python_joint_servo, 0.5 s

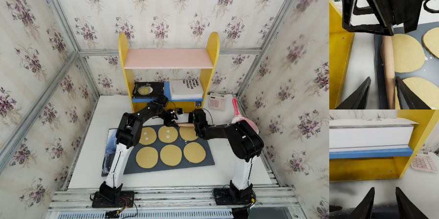R joints 22 112 54 32 23 11, 485 -160 99, 92 -3 -39, -3 -100 -1, 42. L joints -27 140 112 -37 41 58, 442 -40 52, -1 -73 -69, -100 6 -5, 50. Camera -149 57 874, 65 -2 -76, -2 -100 1
right.servo_j([0.392, 1.956, 0.938, 0.561, 0.408, 0.199])
right.gripper.move(0.042)
left.servo_j([-0.469, 2.440, 1.948, -0.644, 0.718, 1.019])
left.gripper.move(0.050)

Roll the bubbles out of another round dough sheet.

right.servo_j([0.387, 1.932, 0.913, 0.573, 0.386, 0.186])
left.servo_j([-0.475, 2.449, 1.923, -0.667, 0.707, 1.017])
left.gripper.move(0.052)
